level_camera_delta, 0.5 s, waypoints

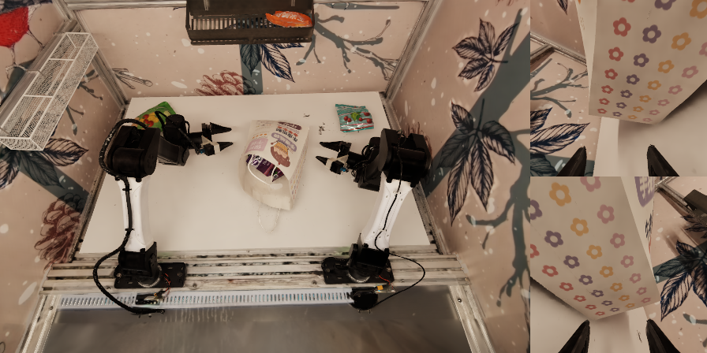R 185 787 582, -90 7 43, 18 -85 50, 50. L -145 772 642, 97 8 21, 3 88 -48, 50. Camera 855, -1 85 52, 100 2 0

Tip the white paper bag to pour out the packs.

R496505501502500499499 L515516500496514499501
